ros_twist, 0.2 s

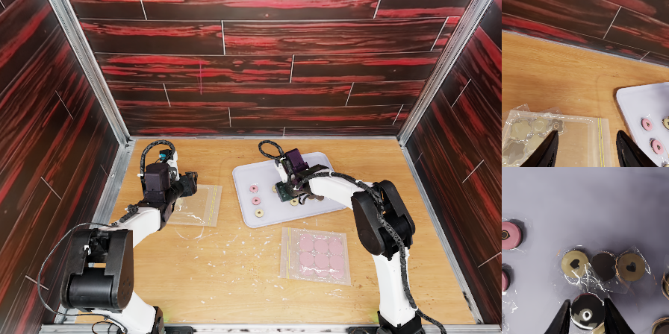R 454 -68 35, 42 18 -89, 39 -92 0, 29. L 444 257 139, 85 -21 -49, -6 -95 30, 53. Camera -126 52 899, 63 0 -78, 0 -100 0

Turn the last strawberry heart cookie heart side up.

right_twist: {linear: {x: 0.039, y: 0.035, z: 0.112}, angular: {x: 0.91, y: 0.46, z: -0.54}}
right_gripper: {position: 0.026}
left_twist: {linear: {x: 0.000, y: 0.000, z: 0.000}, angular: {x: 0.00, y: 0.00, z: 0.00}}
left_gripper: {position: 0.054}
